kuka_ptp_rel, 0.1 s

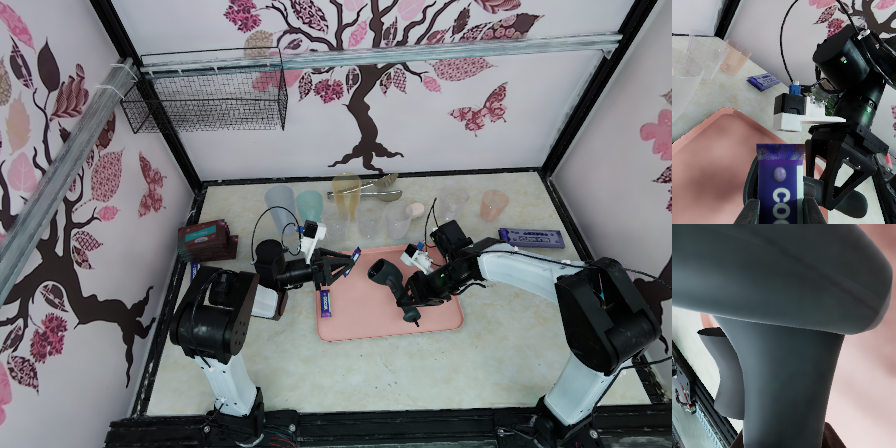R joints 28 103 61 -33 -42 14, 262 -41 73, -13 69 -71, 27 -67 -69, 34. L joints -11 104 32 66 65 -28, 330 98 149, 27 -96 -6, -81 -26 53, 23. Camera -120 76 886, 60 5 -79, 2 -100 -5

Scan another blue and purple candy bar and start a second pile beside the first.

R: GRIP(0.0)
L: PTP_REL {A1 0.24, A2 -0.57, A3 0.09, A4 -1.49, A5 0.08, A6 0.78}
L: GRIP(12.1)
